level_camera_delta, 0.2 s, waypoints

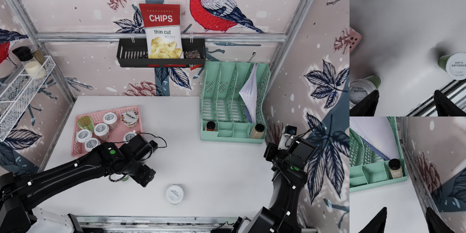R 416 691 408, 25 59 77, 95 0 -31, 54. L -122 734 324, 23 94 25, 77 -2 -64, 79. Camera 877, 0 77 64, 100 0 0

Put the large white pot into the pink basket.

R500500500500500500501 L568493468503519498499
